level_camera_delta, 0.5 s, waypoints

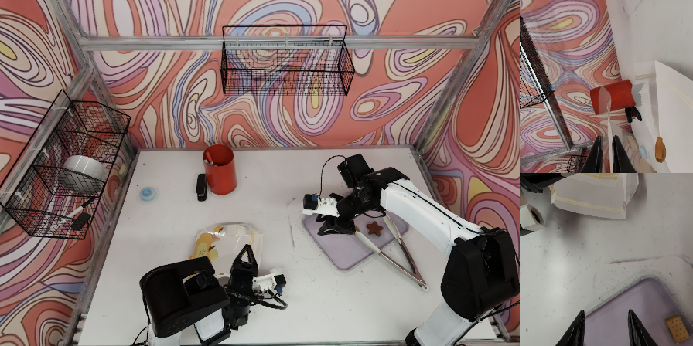R 165 739 419, -52 85 1, 3 1 100, 40. L -41 786 373, 11 10 99, -24 97 -7, 11. Camera 890, -1 77 64, 100 1 0

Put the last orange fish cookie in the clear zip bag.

R500500500500500500499 L498499502501498499489
